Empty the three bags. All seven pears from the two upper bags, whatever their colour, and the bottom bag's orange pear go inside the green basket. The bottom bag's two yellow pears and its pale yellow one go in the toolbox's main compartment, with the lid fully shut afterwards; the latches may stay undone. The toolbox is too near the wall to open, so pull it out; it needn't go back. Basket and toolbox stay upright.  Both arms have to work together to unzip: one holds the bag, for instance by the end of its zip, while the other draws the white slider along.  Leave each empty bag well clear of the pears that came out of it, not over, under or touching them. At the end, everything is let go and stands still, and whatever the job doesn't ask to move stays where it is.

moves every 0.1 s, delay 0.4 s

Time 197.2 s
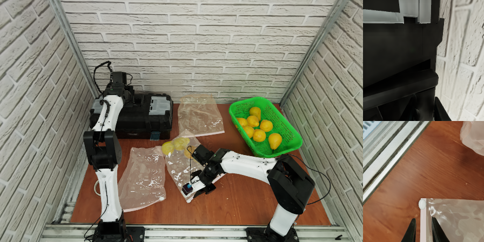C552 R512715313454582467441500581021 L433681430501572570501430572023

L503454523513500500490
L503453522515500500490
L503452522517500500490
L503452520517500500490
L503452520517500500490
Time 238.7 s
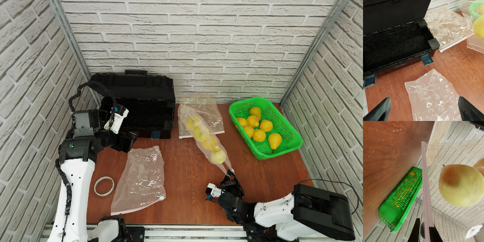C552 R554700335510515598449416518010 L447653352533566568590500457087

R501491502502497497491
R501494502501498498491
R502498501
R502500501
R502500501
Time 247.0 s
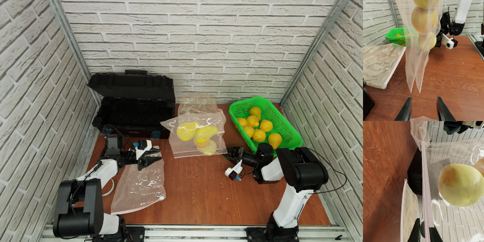C552 R545701360408509538488401494010 L477687347595520522522506403031

R501504495 L506505495503506496500
R501502496 L506505495502506496500
R501502497 L504501495502505496500
R500503498 L503499495501504497500
R500502499 L502497495500503497500
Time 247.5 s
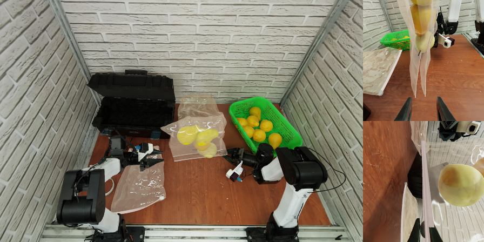C552 R545702359407509535488401492010 L479691347597516517515512402031

L502497495500503497500
L502497495499503497500
L502498495499503497500
L502499496499502498500
L501500497
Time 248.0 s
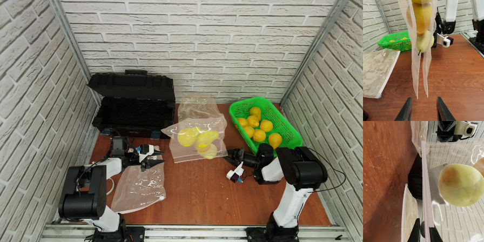C552 R546702358406509533488401492010 L480692347598515515513514402031

hold
hold
hold
hold
L512503500
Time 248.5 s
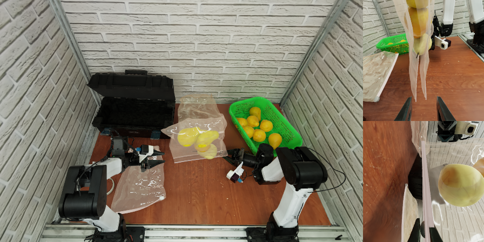C552 R546702358406509533488401492010 L481691346598512513511514402031

L524504501
L530504504
L527499514502496501500
L523495519504494501500
L523495519504494501500
L515495516503494500500
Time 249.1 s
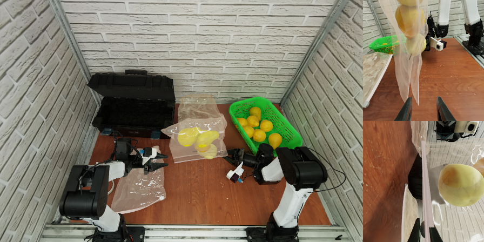C552 R546702358406509533488401492010 L486694342599512508507511401031

L506495515503493500500
L501493508500493500500
R499500498 L500494500497494500500
R499500498 L501494493495495500500
R499500498 L501490491495496499500
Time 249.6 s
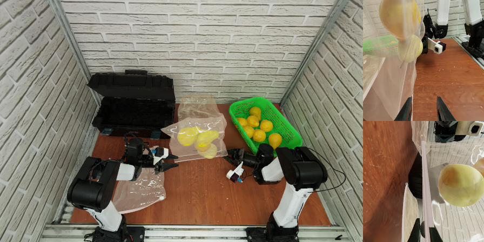C552 R546703358407509535488401493010 L496695343599512506505510401031

L503488490495497498500
L503488490494496498500
L503488490494496498500
L502487493496496499500
L501487497497496499500
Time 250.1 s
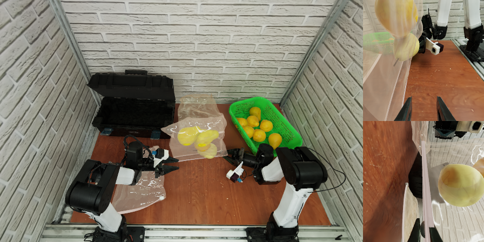C552 R546703358407509535488401493010 L496695339599512506506501400031

L501489502499496499500
L501493501498496500500
L501494500498496500500
L501492499499496499500
L500492498498496499500
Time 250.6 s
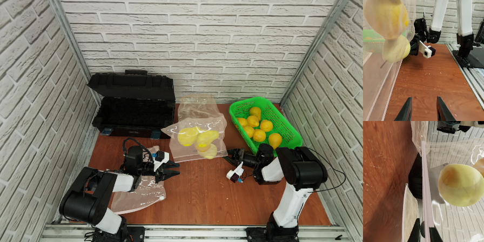C552 R546703358406509534488401493010 L497693333599511504505491401031

L500492500499496499500
L500491504502496499500
L501491507503495500500
L501491507504495500500
L500492507504496500500
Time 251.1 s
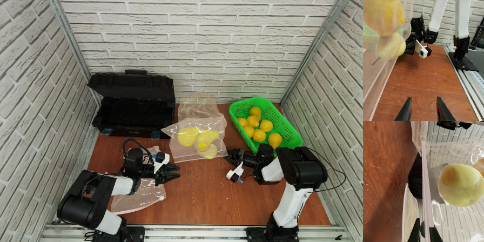C552 R546703358406509534488401493010 L497693329599511503505484401031

L499493507503496500500
L499495507503496500500
L500496505502497500500
L500497504
L500498502
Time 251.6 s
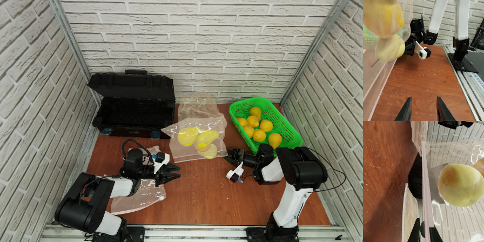C552 R546702358406509534488401493010 L498692329599511504506484401031

L500498501
hold
hold
hold
hold
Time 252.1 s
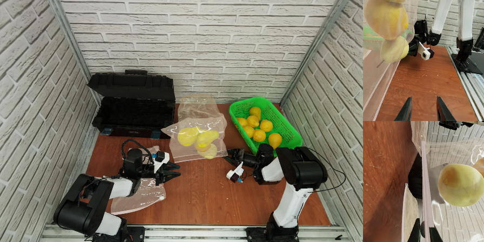C552 R546702358406509534488401493010 L498691330599511507509485401031

hold
L489499505507500499500
L477498509514499499500
L469498512520499499500
L469498510522500499500
L480499503516503499500
